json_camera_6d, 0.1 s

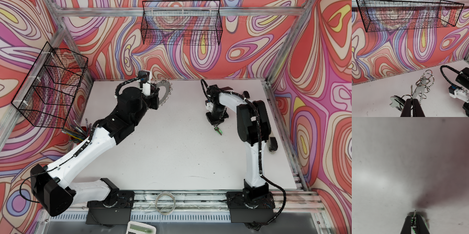R 214 40 1069, 4 58 81, 94 -29 16, 5. L -88 -119 776, 32 -67 67, 95 25 -20, 1. Camera 937, -2 -56 -83
{"right": {"position": [0.214, 0.040, 1.069], "rotation": [-0.331, -0.757, 0.563, 0.943, -0.292, 0.161], "gripper": 0.005}, "left": {"position": [-0.088, -0.119, 0.776], "rotation": [0.039, -0.698, -0.715, 0.947, 0.253, -0.196], "gripper": 0.001}}

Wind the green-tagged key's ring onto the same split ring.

{"right": {"position": [0.214, 0.041, 1.068], "rotation": [-0.335, -0.755, 0.564, 0.932, -0.352, 0.081], "gripper": 0.010}, "left": {"position": [-0.088, -0.119, 0.776], "rotation": [0.038, -0.697, -0.716, 0.947, 0.253, -0.196], "gripper": 0.000}}
